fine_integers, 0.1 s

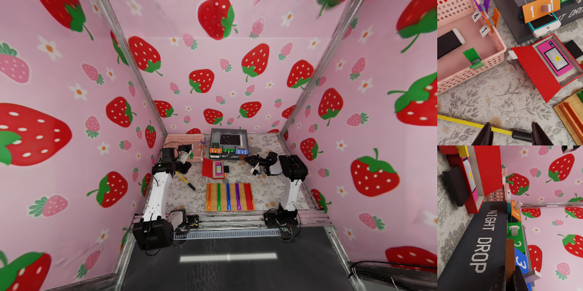R 383 -133 105, 22 97 -1, 4 0 100, 9. L 291 274 208, 55 -32 -77, -50 -86 0, 40. Camera -119 87 893, 63 -2 -77, -3 -100 0
38310,-13327,10534,2856,21239,21145,876,29084,27428,20770,27064,-7326,9747,3996

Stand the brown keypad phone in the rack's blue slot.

35742,-13085,12022,3889,21627,21514,0,29079,27403,20786,27066,-7326,9747,4012
